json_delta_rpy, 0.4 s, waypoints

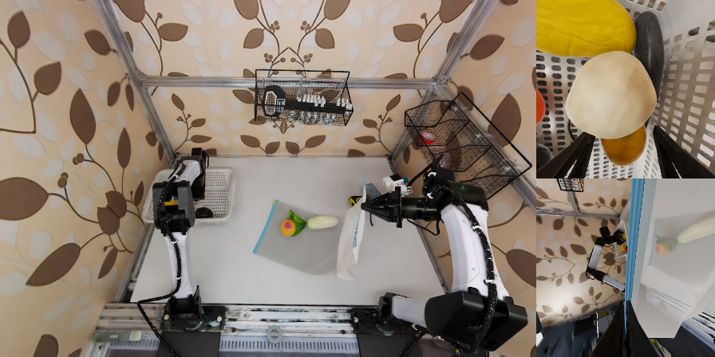R 238 -210 323, 30 86 -41, -16 -38 -91, 3. L 485 390 45, 17 28 -94, 97 10 21, 73. Camera -123 62 889, 63 1 -78, 1 -100 0

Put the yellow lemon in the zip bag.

{"right": {"position": {"x": -0.1, "y": 0.1, "z": 0.0}, "grip": 0.00}, "left": {"position": {"x": 0.5, "y": 1.2, "z": -8.7}, "rotation": {"roll": 0.5, "pitch": 0.9, "yaw": -0.5}, "grip": 0.69}}
